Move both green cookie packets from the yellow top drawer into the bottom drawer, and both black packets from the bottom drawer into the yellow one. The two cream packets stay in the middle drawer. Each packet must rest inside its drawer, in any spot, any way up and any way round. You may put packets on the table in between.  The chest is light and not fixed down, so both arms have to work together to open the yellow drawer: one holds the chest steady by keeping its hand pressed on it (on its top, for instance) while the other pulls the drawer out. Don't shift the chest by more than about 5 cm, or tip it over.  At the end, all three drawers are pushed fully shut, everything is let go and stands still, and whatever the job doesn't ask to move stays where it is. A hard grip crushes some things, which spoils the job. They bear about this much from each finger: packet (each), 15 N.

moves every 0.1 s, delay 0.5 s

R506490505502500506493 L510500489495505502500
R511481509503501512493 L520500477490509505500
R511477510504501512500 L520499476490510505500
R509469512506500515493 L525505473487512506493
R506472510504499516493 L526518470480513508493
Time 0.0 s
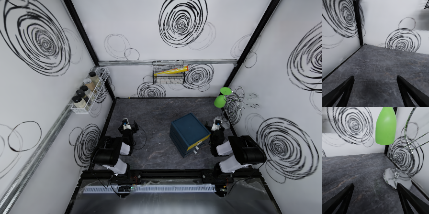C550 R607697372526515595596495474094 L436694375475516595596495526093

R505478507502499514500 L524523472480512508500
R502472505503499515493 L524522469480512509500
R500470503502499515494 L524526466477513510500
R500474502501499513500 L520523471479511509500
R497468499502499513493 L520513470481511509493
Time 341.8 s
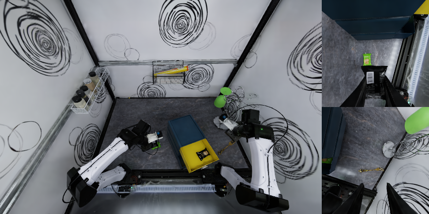C550 R610662334512588546576462552050 L492683321547587515529501404036

L508490480500492503500
L512487482501492503500
L515487483501491503500
L515490487502492503500
L521490490502492503500
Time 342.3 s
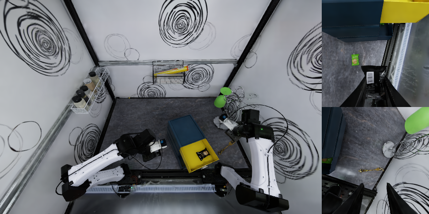C550 R610662334512588546576462552050 L497676305547588510526497404036

L525491494502491504500
L522491498503492503500
L527490498503494501500
L530491501503494501500
L526494503503495502500
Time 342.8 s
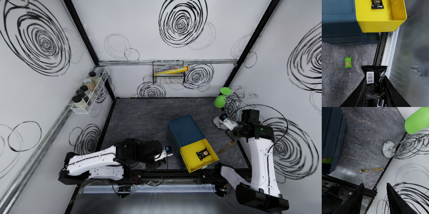C550 R610662334512588546576462552050 L504668293549587508525495403036

L531495504503496502500
L534495506504497502500
L541495509504497501500
L543499512504498502500
L542504516503498502500
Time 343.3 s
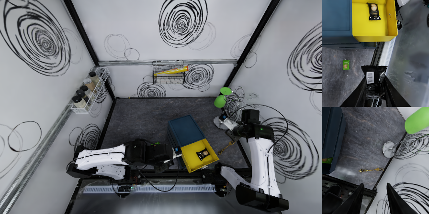C550 R610662334512588546576462552050 L514662290548587510530495405036

L543505518503498501500
L542506521503499501500
L542506520503500501500
L540507518504500501500
L537509516504500502500
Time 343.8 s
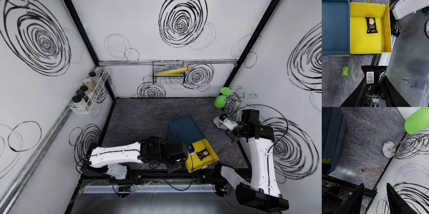C550 R610662334512588546576462552050 L528659291547587511531495405036

L526510511503500502500
L522511511503500502500
L519512511504500503500
L521511511504500503500
L516512509503500503500
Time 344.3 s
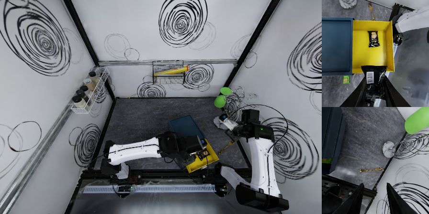C550 R610662334512588546576462552050 L542659298547587513533496406036

L513513509503500504500
L510512509503499504500
L512512509503499504500
L511514508503499505500
L511516508503499505500
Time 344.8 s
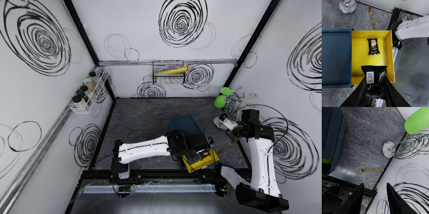C550 R610662334512588546576462552050 L550659300547587513532497405036

L511515509503499505500
L507515508503499505500
L505514508503499505500
L502514507503499505500
L503513507503499504500
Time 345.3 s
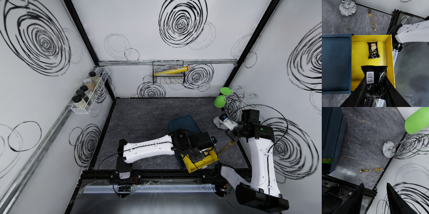C550 R610662334512588546576462552050 L554659301547587514532498405036

L503513506503499504500
L503513506503499504500
L503512506502499504500
L502508505502499503500
L500503503
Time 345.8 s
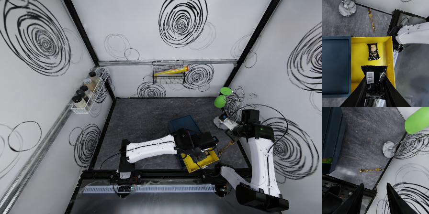C550 R610662334512588546576462552050 L555659302547587514531498405036

L499498502
L499497500
L499497499
L499498499
L499498499
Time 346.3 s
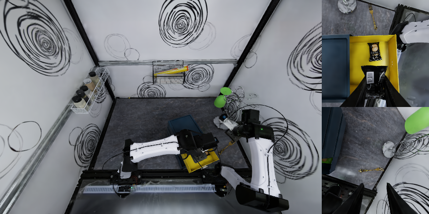C550 R610662334512588546576462552050 L556663303543589515532501405036

L499498499
L499498499
L500498499
hold
L500498499
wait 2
L500505500499500501500
L501511500499500503500
L502517500499500505500
L502523500498500507500
L503528500498500509500
L503531500497500510500
L502529500497499510500
L501526500497499509500
L500524500497499509500
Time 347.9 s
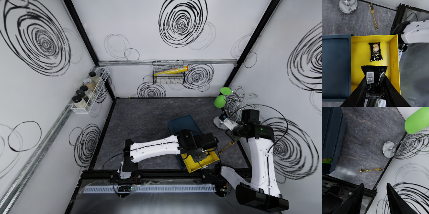C550 R610662334512588546576462552050 L556664304542589516532502405036

L500524500496499509500
L499525500496499509500
L498526500496499509500
L497526500496499509500
L498525499496499509500
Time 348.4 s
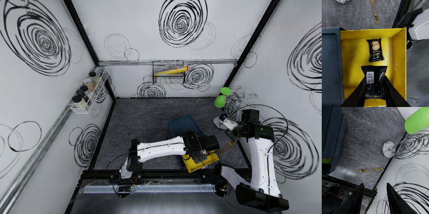C550 R610662334512588546576462552050 L557671304534593515532504405036

L499521499496499508500
L499516499497499506500
L498516499497499505500
L498517500497499504500
L498520500498499504500
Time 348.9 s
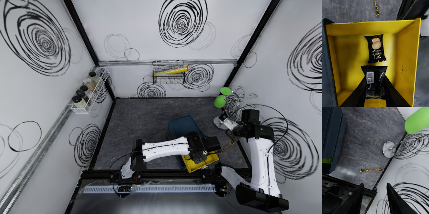C550 R610662334512588546576462552050 L557677304527595514532504405036

L498523500498499504500
L498524499498499504500
L499520499498499503500
L500517500
L500516500
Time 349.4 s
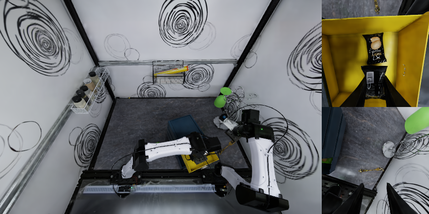C550 R610662334512588546576462552050 L557679304525596513532504405036

L499517499
L498516499
L498514499498499501514
L499511499498499501509
L499509500498499501511
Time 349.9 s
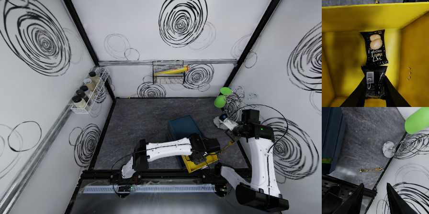C550 R610662334512588546576462552050 L557683304523597512532504405036

L498506500498499501505
L498501500
L498497499
L498492499499499500500
L499486499500500499500
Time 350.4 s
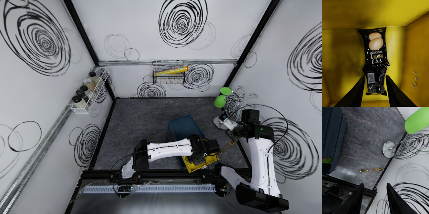C550 R610662334512588546576462552050 L557685304522597512532505405047

L500483500501500497500
L501479500502500494500
L502476500503500492500
L503471500503500490500
L503476500503500492500
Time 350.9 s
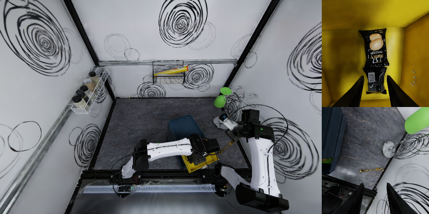C550 R610662334512588546576462552050 L557684304523597511532504405051

L502486500502500495500
L501494500
L501496500
L501496500
L501496500
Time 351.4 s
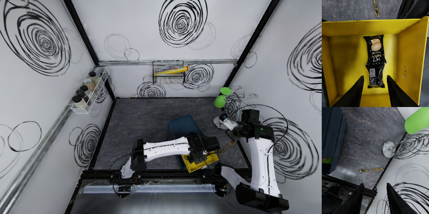C550 R610662334512588546576462552050 L558678304529595512532502405051

L501497500
L500497500
L500497500
L499498500
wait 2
L499502500
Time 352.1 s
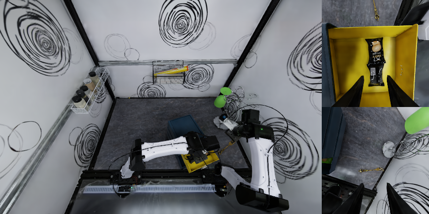C550 R610662334512588546576462552050 L558676305532594513533502406051

L500502500
hold
hold
L498491498502501496495
L496481497503501492495
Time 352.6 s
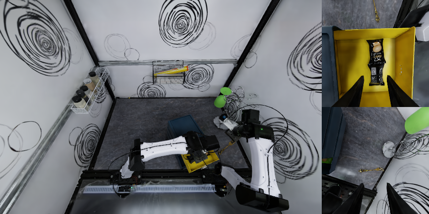C550 R610662334512588546576462552050 L558675305533593514533503406051

L495471496505501488491
L497462495506501484494
L503468486507499485490
L507478478508497488490
L512491470509495492490
L513500468509493494490
L513502471509491495490
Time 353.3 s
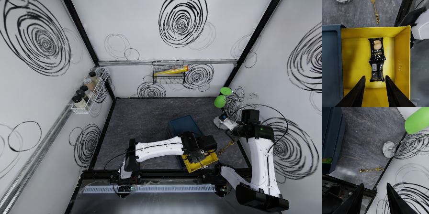C550 R610662334512588546576462552050 L556670304538591517533503406043

L513502475509489496490
L515504478509489496490
L517507478509489498490
L517508479509490499492
L516507478509490499493
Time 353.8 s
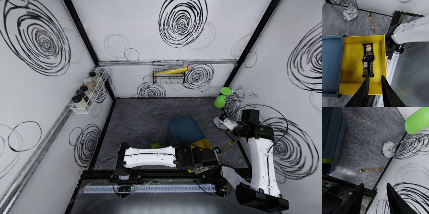C550 R610662334512588546576462552050 L557662292550583525534508406026

L510507488507492500495
L504507497505494501495
L501507505504495502500
L502506506503497502500
L502506505503498503500
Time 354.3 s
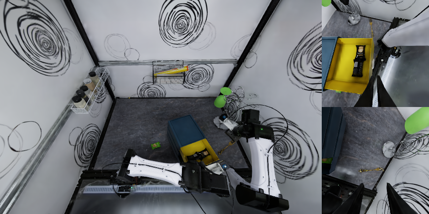C550 R610662334512588546576462552050 L562662280551577537542515410008

L502506504503498503500
L504514504502498502505
L504522504
L503526504
L504526504
